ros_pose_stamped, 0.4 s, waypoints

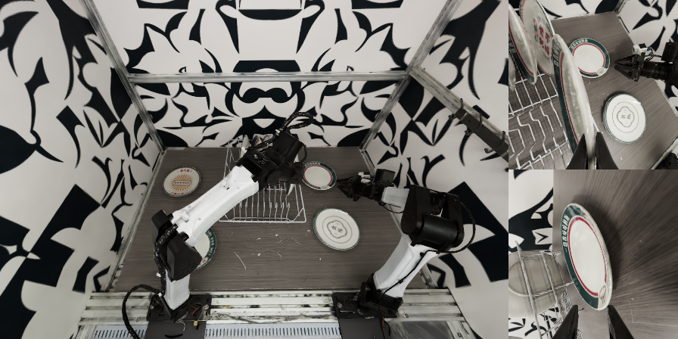R 459 -341 57, 64 54 -54, -42 -34 -84, 25. L 350 -79 282, 47 -52 -71, -45 -83 32, 5. Camera -53 68 803, 63 -1 -78, -1 -100 1
right_pose: {position: {x: 0.4587, y: -0.3413, z: 0.0574}, orientation: {x: -0.794, y: 0.376, z: -0.199, w: 0.435}}
right_gripper: {position: 0.0253}
left_pose: {position: {x: 0.3501, y: -0.0794, z: 0.2819}, orientation: {x: 0.908, y: -0.171, z: 0.304, w: 0.232}}
left_gripper: {position: 0.0049}

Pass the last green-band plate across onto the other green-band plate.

right_pose: {position: {x: 0.4586, y: -0.3414, z: 0.0572}, orientation: {x: -0.794, y: 0.376, z: -0.198, w: 0.435}}
right_gripper: {position: 0.0265}
left_pose: {position: {x: 0.3746, y: -0.1155, z: 0.3175}, orientation: {x: 0.807, y: -0.397, z: 0.420, w: 0.122}}
left_gripper: {position: 0.0000}
